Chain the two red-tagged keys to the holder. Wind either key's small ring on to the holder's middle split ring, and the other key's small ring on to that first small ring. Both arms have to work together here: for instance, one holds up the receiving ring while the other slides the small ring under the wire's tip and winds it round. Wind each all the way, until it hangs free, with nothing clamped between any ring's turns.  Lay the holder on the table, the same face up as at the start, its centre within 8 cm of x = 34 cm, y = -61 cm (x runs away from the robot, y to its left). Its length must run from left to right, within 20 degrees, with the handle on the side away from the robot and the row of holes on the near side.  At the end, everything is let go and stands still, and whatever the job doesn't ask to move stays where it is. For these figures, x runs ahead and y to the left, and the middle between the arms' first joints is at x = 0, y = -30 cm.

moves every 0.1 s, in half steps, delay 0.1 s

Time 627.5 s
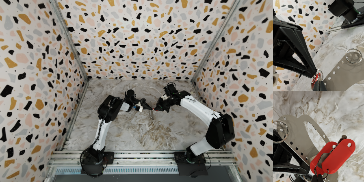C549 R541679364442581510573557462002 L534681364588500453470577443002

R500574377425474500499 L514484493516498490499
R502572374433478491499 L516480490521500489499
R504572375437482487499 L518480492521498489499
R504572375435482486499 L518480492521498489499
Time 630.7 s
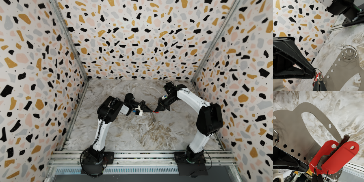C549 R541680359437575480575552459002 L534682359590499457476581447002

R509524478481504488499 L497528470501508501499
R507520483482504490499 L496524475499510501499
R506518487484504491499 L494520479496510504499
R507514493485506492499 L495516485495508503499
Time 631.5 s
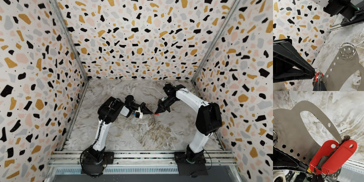C549 R542681356440576475577547457002 L535684356590499457477584450002

R505512497490506494499 L495512493493504505499
R505514497490506494499 L496512496493504505499
R507512498490506494499 L496512496493504505499
R504510498490506494499 L499512499495502503499
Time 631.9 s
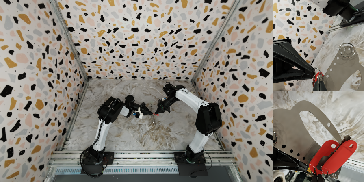C549 R541681356440576474577547457002 L535684356590500456476583450002

R504506498491504495499 L501514501
R504504498494504495499 L501512501
R504504501494504495499 L501510501
R506502502496504496499 L502508504
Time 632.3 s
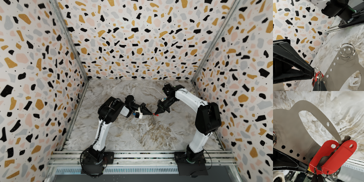C549 R541682356440575473577546456002 L534685356589500455475583449002

R506502502496504496499 L502508504
R504502504497504495499 L502508504
R504502504498504496499 L502508504
R503500503 L502504504
R503496503 L502502504
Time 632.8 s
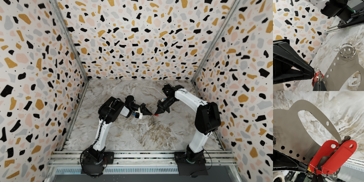C549 R541683355441576472578544455002 L535686355589500455475582449002

R502496504 L502500504
R502496504 L502500504
R502496504 L502500504
R500496503 L502502504
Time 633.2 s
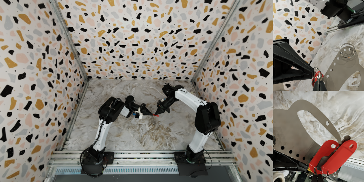C549 R541683355441576472578543454002 L535686355589500455475582449002

R500498503 L502502504
L502502504
L500502503
hold
hold
hold
hold
R500496500 L499502501
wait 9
L501502501
R499496501
R499496501 L503502500
R496496502 L501504499
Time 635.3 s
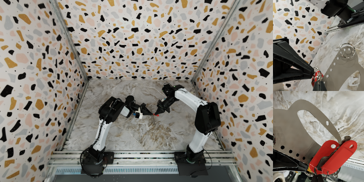C549 R541683355442577472578543454002 L535686356589500455475583450002

R496496502 L503506497
R496494502 L503506497
R494496500 L503506497
R494496500 L502506494
R494496500 L502508494
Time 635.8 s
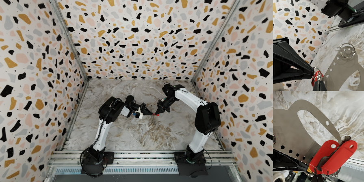C549 R542682356442577473578542454002 L535685356589500455475583450002

R494496500 L501508496
R494496500 L501506496
R494496500 L502506494
R494496500 L502506494
R494496500 L501506496
R493498499 L500506494
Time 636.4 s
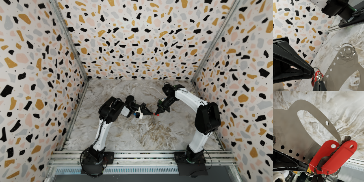C549 R542682356443577473578542454002 L535685356589500455475583450002

R493498499 L498506496
R493498499 L500506497
R494498500 L500506497
R494498500 L500506497
R494498500 L500506497
R494498500 L500506497
R494496500 L500504497
R496496502 L500504497
R496496502 L500504497
R496496502
R494494500
R496494499
R497494500
R497496500 L499500499
R499498499 L497500500
L497498500
R500500497 L496498502
R500500497 L496498502
R498500496 L496498502
R498500496 L496498502
R498500496 L496498502
R498500496 L496498502
L496496502
L497496503
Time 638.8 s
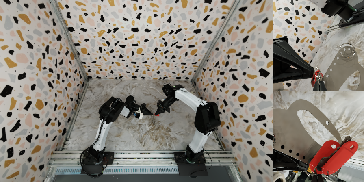C549 R542683355442577472578542454002 L535686356590500455475582449002

L497496503
L499494504
R501496501 L499494504
R501496501 L500494506
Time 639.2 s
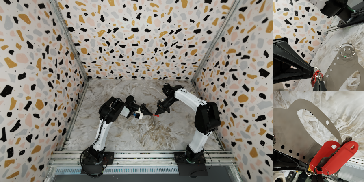C549 R541683355442576472578542453002 L535686355589500455474582449002

R503496500 L500494506
R503496500 L499496504
R503498500 L499496504
L499496504
L500496503
L500496503
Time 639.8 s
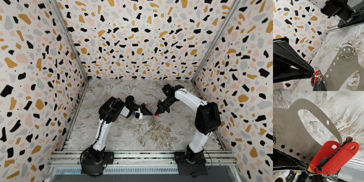C549 R541683355442576472578543454002 L535686356589500455475582449002

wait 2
R501498499505500488499
R501496499511500475499
R501496499518500465499
R503496500523500459499
R504496504526500459499
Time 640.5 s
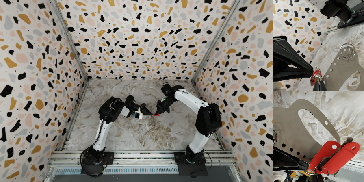C549 R541682354449583477582538457002 L535686355589500454474583450002

R506498505526500459499
R510500509521502468499 L502500504
R512502511514502475499 L502500504
R513504512510502482499 L502500504
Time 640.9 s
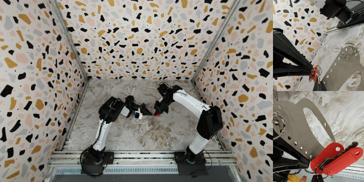C549 R540681354458589483586533460002 L534686355588500453474583450002

R513504512509502484499 L502500504
R512504511509502484499
R512504511508500485499
R512504511506500487499
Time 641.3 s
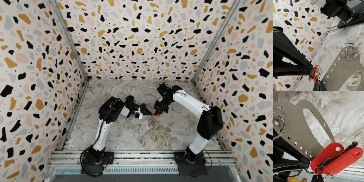C549 R540681354460590485586531460002 L535686355589500454474583450002

R512504508505500488499
R512504505502500491499
R510506504501500493499 L497500495
R509506502 L497500495
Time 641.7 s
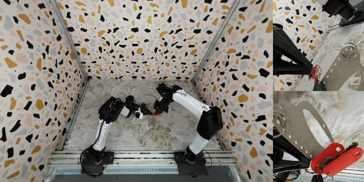C549 R540681355463592487587530462002 L535686356590500456476583449002

R507506501 L497502495
R508506499 L497502495
R506506500 L497502495
R504506498 L497502495
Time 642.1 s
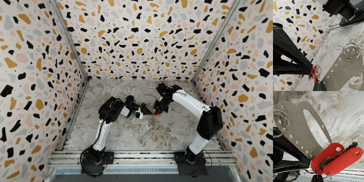C549 R540680355464592488588530462002 L535686356590499457476583449002

R504506498 L497502495
R504506498 L497502495
R503506500 L497502495
R503506500 L498502496
R501506499 L498502496
R501504499
hold
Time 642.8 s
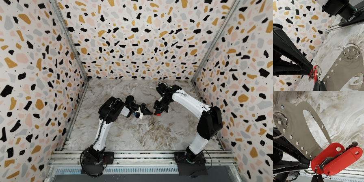C549 R540681355464592488588529462002 L535686356590500456475583449002

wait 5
R501504499 L500498500
R500506497 L500498503
R500508494 L502496504
R499508492 L502494507
R499510492 L503492508
R499510492 L505490512
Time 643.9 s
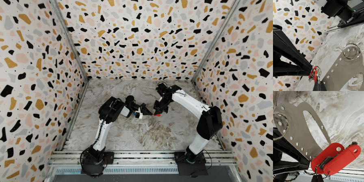C549 R540681354464592487588529462002 L535686355589500454474582449002

R499510492 L505488515
R498510490 L507486517
R498510490 L508486518504496498500
R499508492 L510484519505494497500
